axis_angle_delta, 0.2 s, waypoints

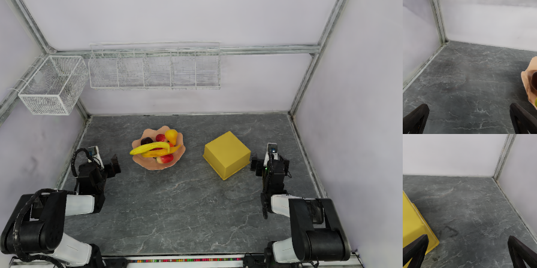R 380 -344 121, 92 -21 -32, -19 -98 10, 96. L 392 353 111, 93 21 -31, 22 -98 0, 97. Camera -116 -58 892, 63 -1 -77, -2 -100 -1

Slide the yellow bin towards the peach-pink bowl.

right position: 3.0 0.9 2.0; rotation: 0.76 0.62 -0.20 8.8; gripper: 8.8
